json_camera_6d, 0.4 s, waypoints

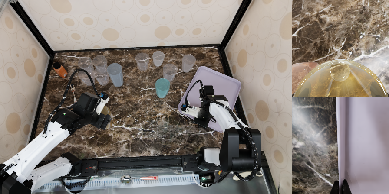R 277 128 931, 2 44 90, 50 -78 38, 6. L -207 90 854, 23 5 97, 87 43 -23, 81. Camera 942, -1 -46 -89
{"right": {"position": [0.277, 0.128, 0.931], "rotation": [-0.868, -0.435, 0.240, 0.496, -0.783, 0.375], "gripper": 0.006}, "left": {"position": [-0.207, 0.090, 0.854], "rotation": [0.429, -0.902, -0.057, 0.872, 0.430, -0.233], "gripper": 0.081}}

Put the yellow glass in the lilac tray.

{"right": {"position": [0.179, 0.151, 0.927], "rotation": [-0.592, -0.714, 0.373, 0.806, -0.533, 0.259], "gripper": 0.000}, "left": {"position": [-0.240, 0.073, 0.736], "rotation": [0.238, -0.970, -0.057, 0.960, 0.244, -0.140], "gripper": 0.040}}
